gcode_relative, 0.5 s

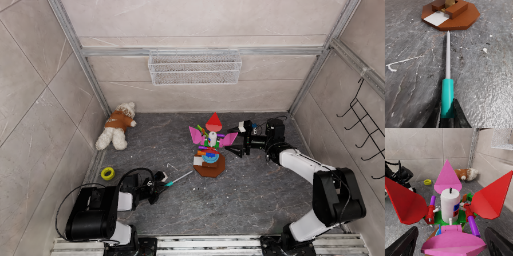R 368 -97 232, 25 95 -16, 97 -25 1, 86. L 248 194 23, 46 -71 -53, -84 -54 0, 14. Camera -122 67 897, 64 -1 -77, -1 -100 0

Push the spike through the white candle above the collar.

T1 G91 G1 X-12.3 Y-46.5 Z5.3 A-0.1 B0.1 C-0.1 S85.7
T2 G91 G1 X-0.5 Y-2.9 Z58.9 A3.4 B-6.0 C1.9 S0.0
